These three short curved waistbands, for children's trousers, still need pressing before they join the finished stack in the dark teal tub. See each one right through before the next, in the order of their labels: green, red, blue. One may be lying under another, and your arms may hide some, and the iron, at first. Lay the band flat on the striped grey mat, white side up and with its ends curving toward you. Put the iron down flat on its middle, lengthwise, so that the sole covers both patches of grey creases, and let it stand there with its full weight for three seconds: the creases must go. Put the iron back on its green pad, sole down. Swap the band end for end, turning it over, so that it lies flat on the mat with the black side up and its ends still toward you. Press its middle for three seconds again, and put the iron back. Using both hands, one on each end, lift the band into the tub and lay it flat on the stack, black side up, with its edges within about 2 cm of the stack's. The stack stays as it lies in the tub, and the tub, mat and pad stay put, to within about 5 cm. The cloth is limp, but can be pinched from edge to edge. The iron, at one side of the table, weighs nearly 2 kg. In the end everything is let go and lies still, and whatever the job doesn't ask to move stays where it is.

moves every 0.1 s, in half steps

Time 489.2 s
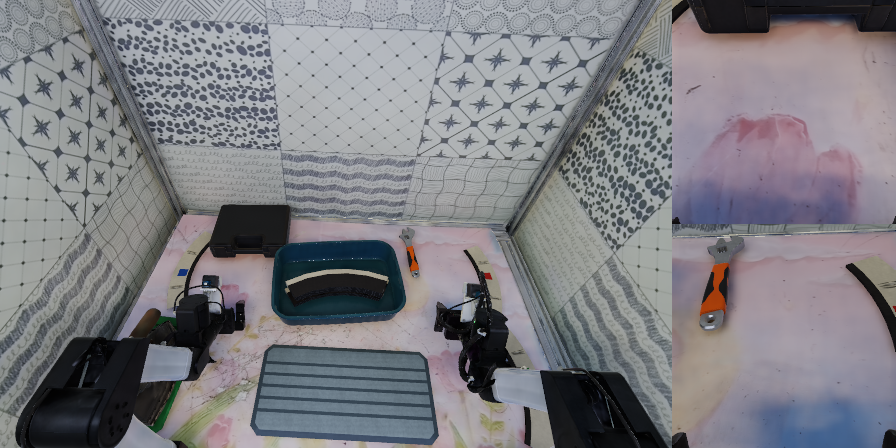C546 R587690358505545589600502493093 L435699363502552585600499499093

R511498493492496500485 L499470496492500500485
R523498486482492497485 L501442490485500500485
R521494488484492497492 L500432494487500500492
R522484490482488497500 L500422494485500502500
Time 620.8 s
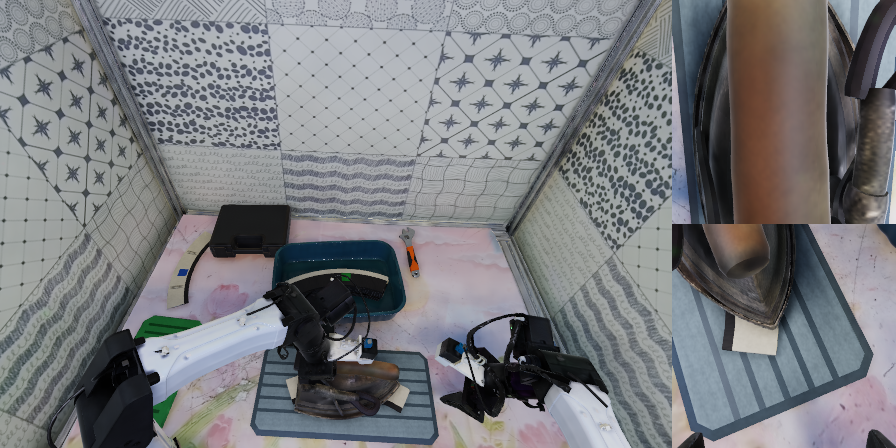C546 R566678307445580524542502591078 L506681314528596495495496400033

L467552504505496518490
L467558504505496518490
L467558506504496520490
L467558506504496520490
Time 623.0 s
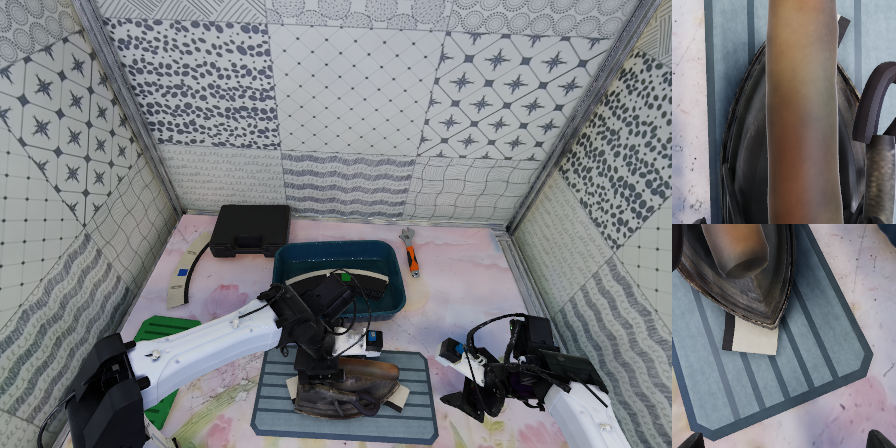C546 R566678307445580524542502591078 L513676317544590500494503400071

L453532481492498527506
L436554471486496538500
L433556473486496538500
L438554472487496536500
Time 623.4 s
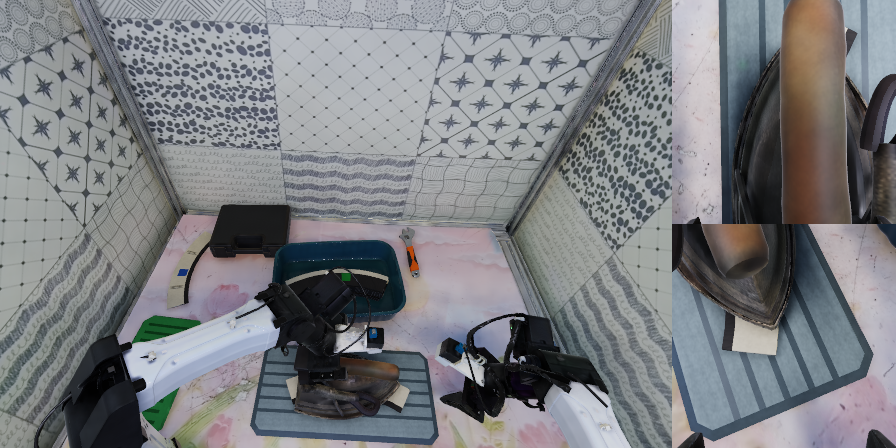C546 R566678307445580524542502591078 L513675317545589501494504400075

L444546472485498533500
L455534476487498527500
L465522478490500520500
L470512482493500523500
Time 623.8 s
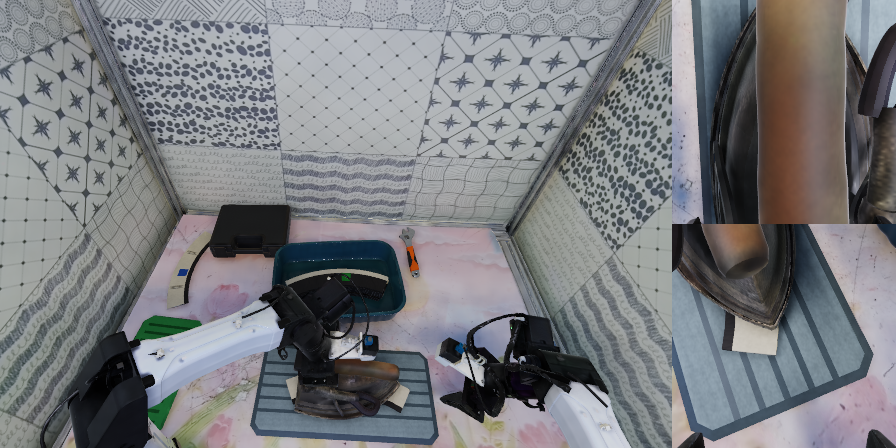C546 R566678307445580524542502591078 L507681315533594498495500400075

L474506488496500526500
L485502493498500520500
L495494496499500510500
L498490499
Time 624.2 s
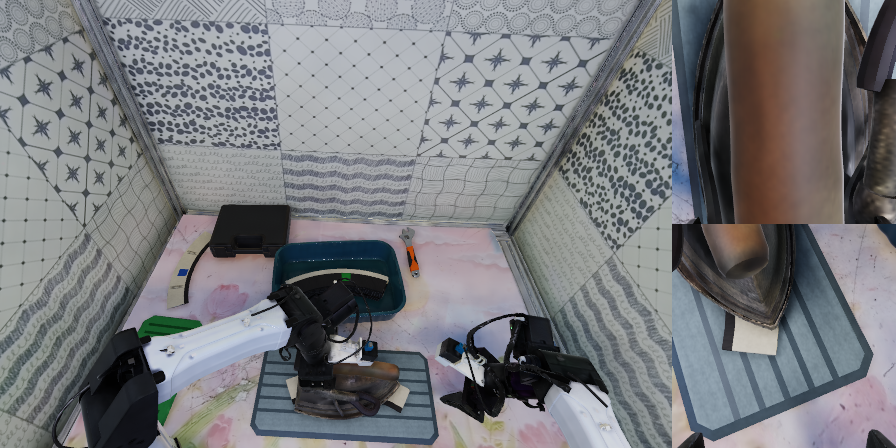C546 R566678307445580524542502591078 L505683314524597497495498400075

L503488499
L506486500
L508486500
L506490500
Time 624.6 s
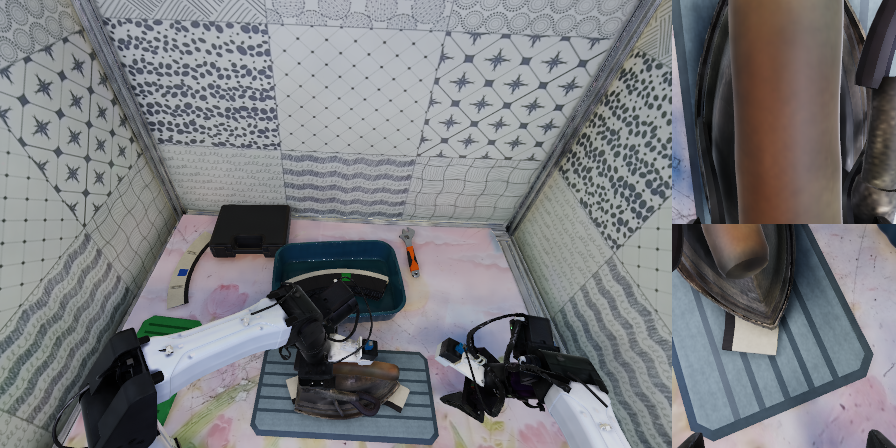C546 R566678307445580524542502591078 L505681315524597497495498400075

L504496499
hold
hold
hold
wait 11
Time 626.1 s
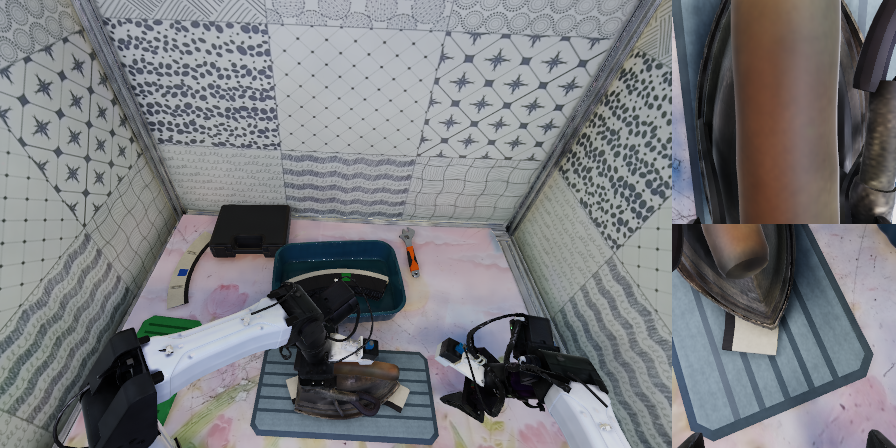C546 R566678307445580524542502591078 L505681314524597497495498400075

L500500500500500500460
L500500500500500500460
L500500500500500500460
L500500500502500501464
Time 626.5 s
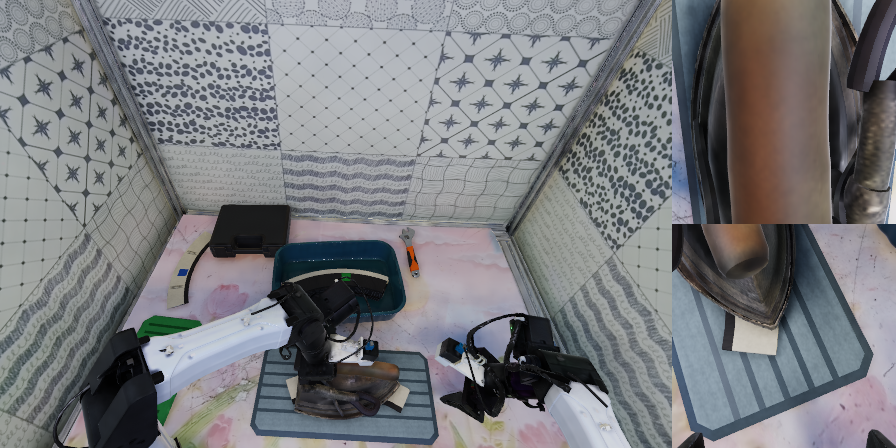C546 R566678307445580524542502591078 L505681314524597496495497400033

L499500504502500501468
L499500504502500501468
L499500504502500501468
L506476506506500495490
L512454508507500490490
L521426513512500483490
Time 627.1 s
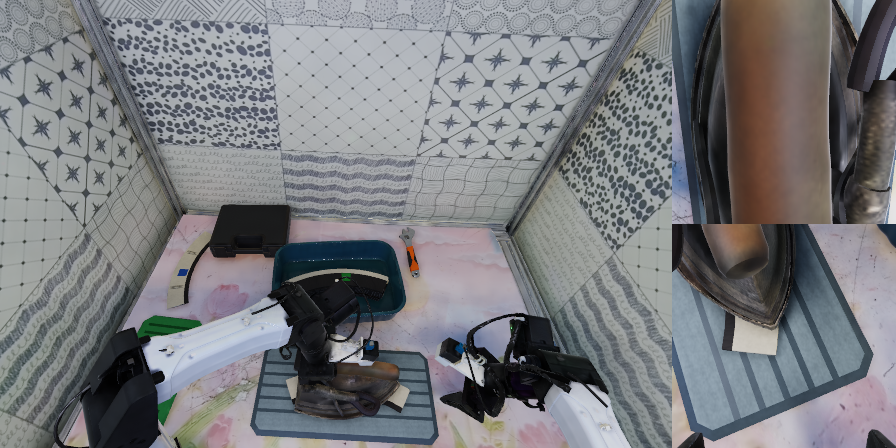C546 R566678307445580524542502591078 L505681314523597496495497400033

L531398516514500475490
L534392517515500471490
L533394516516500469490
L538400518517500466490
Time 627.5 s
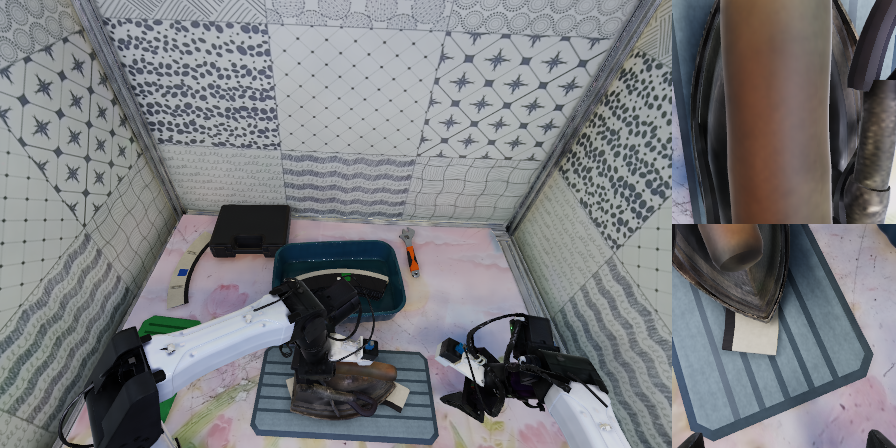C546 R566678307445580524542502591078 L503680313519598495496495400033

L544404520518502464490
L544404520518502464490
L544404520518502464490
L544404520518502464490
L544408520518502464490
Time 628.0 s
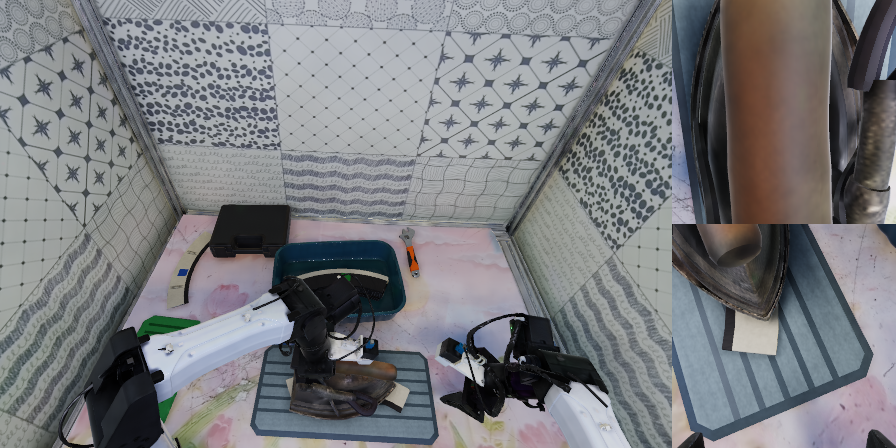C546 R566678307445580524542502591078 L504678314520598495496496400033

L544414520518502464490
L537426516516502467490
L531440510513502473490
L503458503506500481490
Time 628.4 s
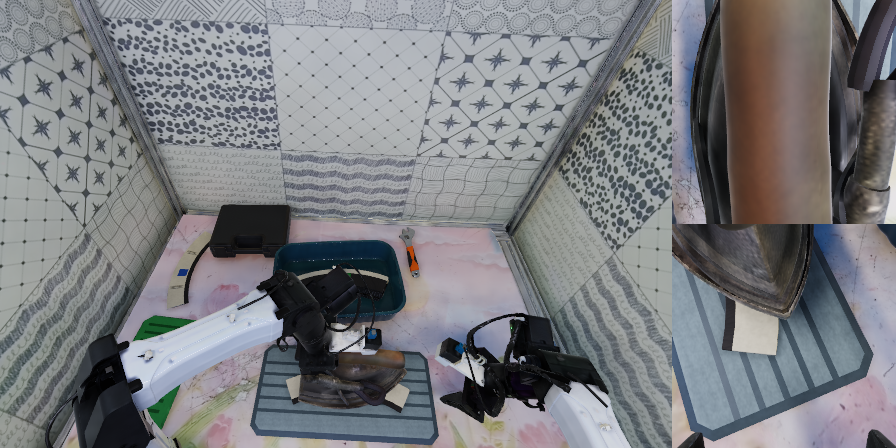C546 R566678307445580524542502591078 L506670315529596501496502400033

L481478500499498489490
L450494499494496498490
L423508497491494508490
L403520495489492515490
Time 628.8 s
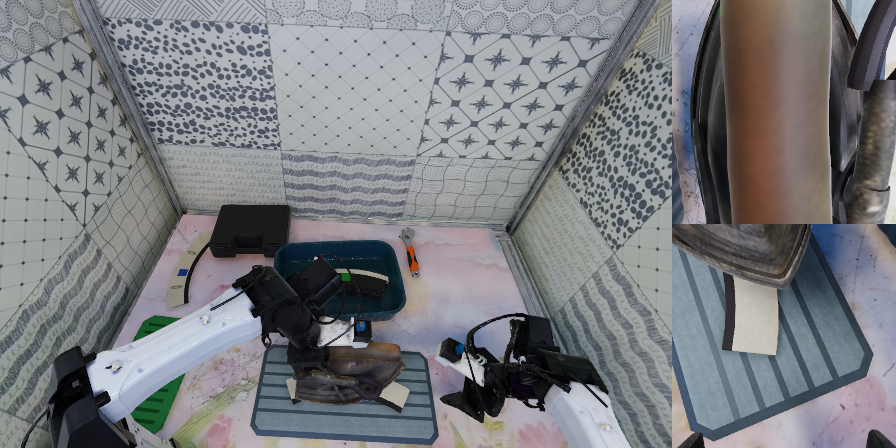C546 R566678307445580524542502591078 L501664316534594501498502400033

L394530490486492519490
L394534484483494522490
L397536480481496521490
L400534479479496521490
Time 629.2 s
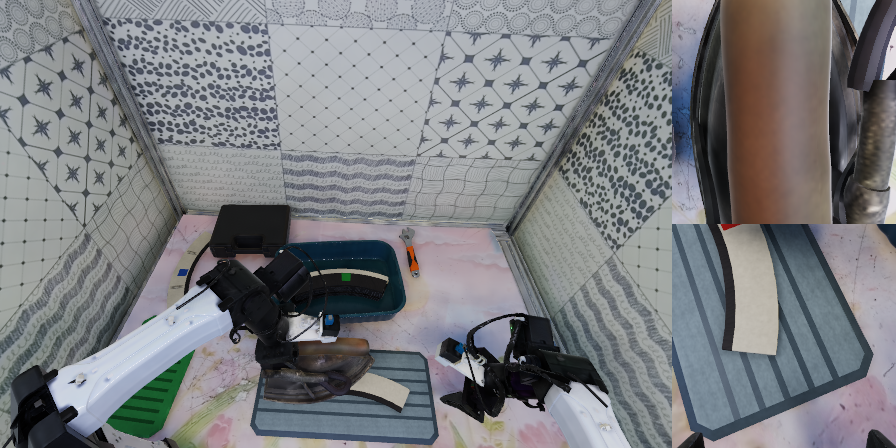C546 R566677307445580524542502591078 L488663316529596500504499400033

L400536479477496520490
L398536477475496519490
L398540472473494519490
L398540466472488516490
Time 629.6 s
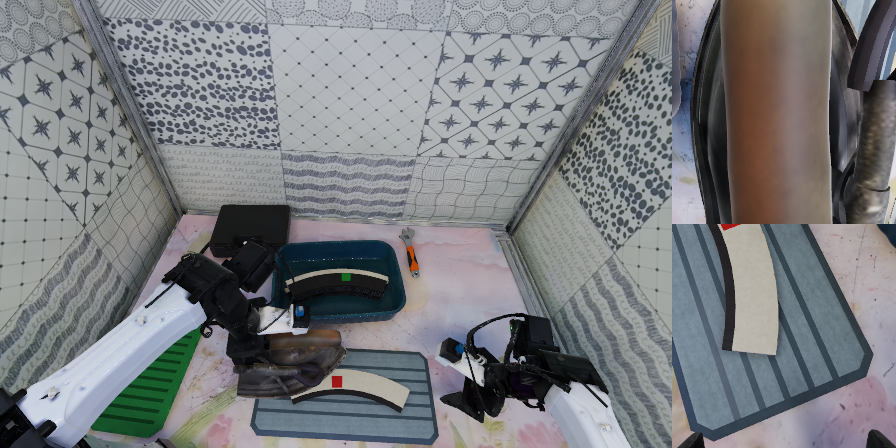C546 R566677307445580524542502591078 L474662318525597501510499401033

L397542461471480514490
L397540459469474511490
L399540460468472507490
L403540461467470504490
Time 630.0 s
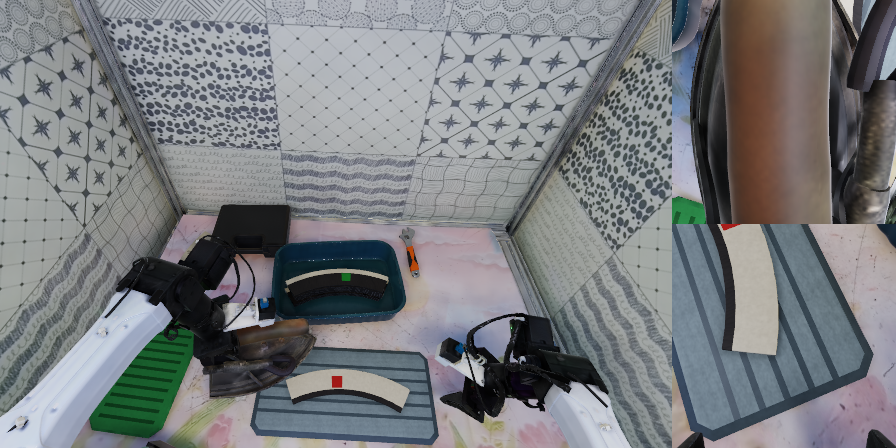C546 R566677307445580524542502591078 L456661319523597506529499404033

L408542461466470502490
L414544459463470499490
L419548456461470496490
L428550450463468492490
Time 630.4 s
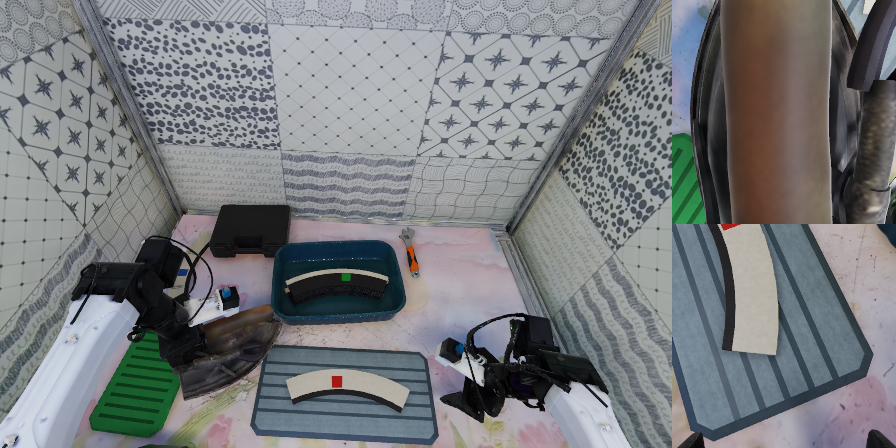C546 R566677307445580524542502591078 L442661320521597511546500411033

L435552448463464491490
L444552445464462489490
L450552445466458487490
L454554446467456485490
